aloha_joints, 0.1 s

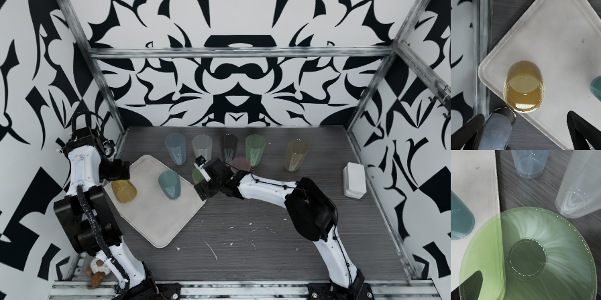R joints 51 130 97 -15 5 4, 390 136 56, 49 46 -74, 69 -72 1, 89. L joints 25 103 91 -64 4 18, 357 464 144, 23 4 -97, 13 -99 0, 90. Camera -118 66 894, 63 -1 -78, 0 -100 0
[0.439, 1.804, 1.597, -1.123, 0.078, 0.310, 0.99, 0.885, 2.265, 1.690, -0.261, 0.085, 0.061, 0.99]

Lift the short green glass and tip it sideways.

[0.439, 1.804, 1.597, -1.123, 0.078, 0.310, 1.00, 0.876, 2.322, 1.790, -0.251, 0.068, 0.055, 1.00]
